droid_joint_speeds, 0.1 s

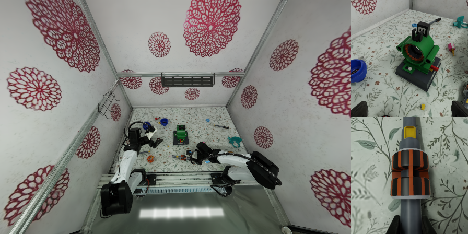R joints 47 73 22 -5 -21 -26, 141 -62 25, 11 63 -77, 99 -16 1, 22. L joints 4 56 33 -16 53 32, 262 188 188, 52 -77 -37, -83 -56 0, 93. Camera -137 65 878, 65 -1 -76, -2 -100 0

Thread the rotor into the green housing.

[-0.04, -0.32, 0.25, -0.73, -0.04, -0.04, 1.00, 0.00, 0.00, 0.00, 0.00, 0.00, 0.00, 0.00]
